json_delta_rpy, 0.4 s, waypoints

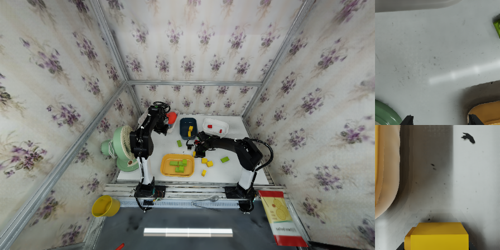R 263 -11 30, 0 45 -89, 100 -3 -2, 42. L 374 256 155, -1 -1 -100, -28 -96 1, 43. Camera -148 66 854, 66 -1 -75, 1 -100 2

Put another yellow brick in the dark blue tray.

{"right": {"position": {"x": 43.3, "y": 20.0, "z": 92.8}, "rotation": {"roll": 3.5, "pitch": -6.4, "yaw": 0.1}, "grip": 0.00}, "left": {"position": {"x": 0.1, "y": -0.2, "z": 0.2}, "rotation": {"roll": 0.0, "pitch": -0.1, "yaw": 0.0}}}
